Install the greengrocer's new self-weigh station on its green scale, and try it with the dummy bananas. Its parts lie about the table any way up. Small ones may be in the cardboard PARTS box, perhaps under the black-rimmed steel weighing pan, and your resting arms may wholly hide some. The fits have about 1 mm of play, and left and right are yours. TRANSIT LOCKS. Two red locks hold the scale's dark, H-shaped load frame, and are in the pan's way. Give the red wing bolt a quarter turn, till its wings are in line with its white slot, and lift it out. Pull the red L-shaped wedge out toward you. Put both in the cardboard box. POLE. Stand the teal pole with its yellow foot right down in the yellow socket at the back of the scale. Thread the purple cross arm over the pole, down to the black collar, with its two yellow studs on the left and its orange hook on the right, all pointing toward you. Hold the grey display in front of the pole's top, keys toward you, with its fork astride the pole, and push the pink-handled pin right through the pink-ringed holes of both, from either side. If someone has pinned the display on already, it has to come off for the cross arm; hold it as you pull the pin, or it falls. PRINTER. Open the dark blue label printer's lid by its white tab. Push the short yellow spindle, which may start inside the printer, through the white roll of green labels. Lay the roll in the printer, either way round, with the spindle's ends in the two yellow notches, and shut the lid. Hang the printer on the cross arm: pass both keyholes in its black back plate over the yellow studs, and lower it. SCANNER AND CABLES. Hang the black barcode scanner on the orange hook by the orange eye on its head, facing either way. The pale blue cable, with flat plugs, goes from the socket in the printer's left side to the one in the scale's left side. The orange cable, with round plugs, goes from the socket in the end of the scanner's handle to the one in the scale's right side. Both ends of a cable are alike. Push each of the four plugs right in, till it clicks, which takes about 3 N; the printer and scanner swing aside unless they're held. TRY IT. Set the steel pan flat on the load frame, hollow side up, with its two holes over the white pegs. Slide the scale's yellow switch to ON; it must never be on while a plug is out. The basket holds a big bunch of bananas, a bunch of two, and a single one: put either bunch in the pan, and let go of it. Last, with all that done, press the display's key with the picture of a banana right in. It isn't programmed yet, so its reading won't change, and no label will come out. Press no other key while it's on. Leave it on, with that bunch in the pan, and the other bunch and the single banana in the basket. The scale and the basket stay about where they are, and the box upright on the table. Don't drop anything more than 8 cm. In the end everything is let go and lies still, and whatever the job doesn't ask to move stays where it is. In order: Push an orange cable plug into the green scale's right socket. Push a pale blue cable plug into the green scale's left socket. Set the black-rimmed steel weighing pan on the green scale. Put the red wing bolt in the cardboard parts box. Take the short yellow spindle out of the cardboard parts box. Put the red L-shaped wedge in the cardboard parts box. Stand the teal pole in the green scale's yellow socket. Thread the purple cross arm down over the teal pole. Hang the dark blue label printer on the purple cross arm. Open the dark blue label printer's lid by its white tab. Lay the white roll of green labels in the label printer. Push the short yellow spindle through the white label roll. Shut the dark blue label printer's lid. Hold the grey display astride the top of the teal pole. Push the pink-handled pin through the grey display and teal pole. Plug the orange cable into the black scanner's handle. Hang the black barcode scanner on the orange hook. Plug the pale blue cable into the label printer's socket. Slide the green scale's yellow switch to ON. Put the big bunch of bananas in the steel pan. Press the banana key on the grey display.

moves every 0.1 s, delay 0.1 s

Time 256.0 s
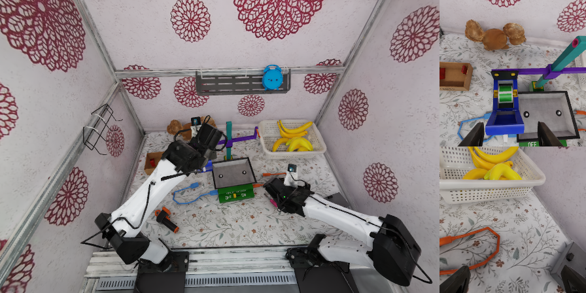C549 R586678352554546570584470455090 L482630367495563578599495511054

R564541476511536511500 L497509495524493505500
R562539470512536510500 L499518497524494504500
R559539465512536510500 L501519498524494503500
R555538459512536509500 L502517499524495501500
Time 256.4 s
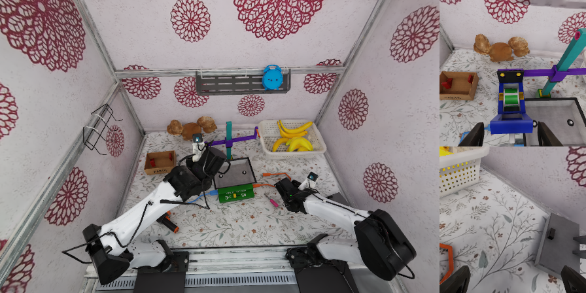C549 R606691346573548549562484423090 L481638361489547588599500512054

R553537454513536508500 L503514499524495500500
R535526464509525505500 L502511498522495499500
R518515477505514502500 L502509498521496499500
R505506488502505501500 L502507497520496498500
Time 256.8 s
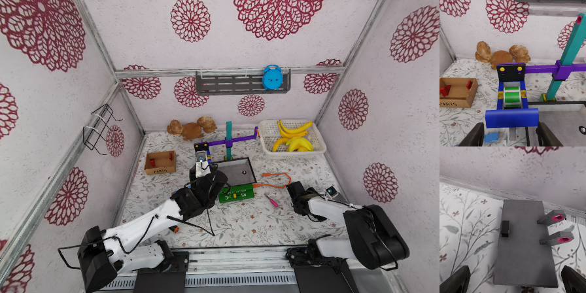C549 R621700335582550529533500406090 L482649358487528595599501513054

R504504489499503499500 L501507497518496499500
R504504487497502499500 L502504496517496498500
R504504487496502498500 L502503497516496498500
R504504487496501498500 L502505497514496499500
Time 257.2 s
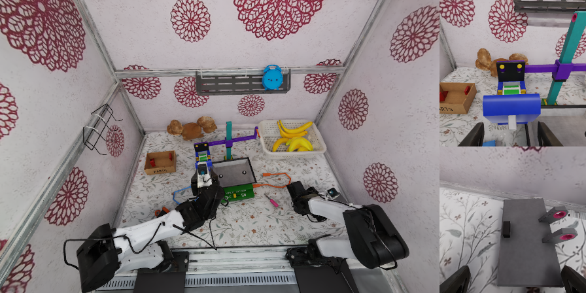C549 R621701336581550529532504405090 L482655356487513598599499513054

R504503489496501498500 L502508497512497500500
R503501492496501498500 L502507496511497500500
R502499497 L501506496510498499500
R501498499 L501505496510498499500
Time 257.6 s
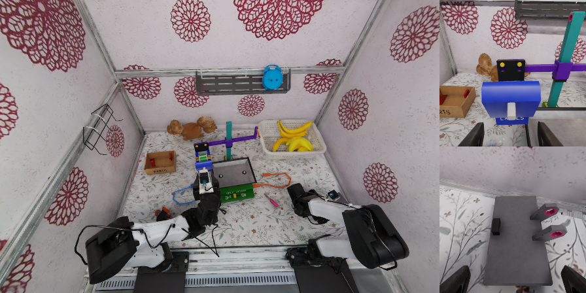C549 R622702333582551526531500405090 L483660355486504599599500514054

R501498501 L500505496509498499500
R500498502 L501501497507498499500
R500498502 L500496498505498498500
R500498502 L500494499503499498500
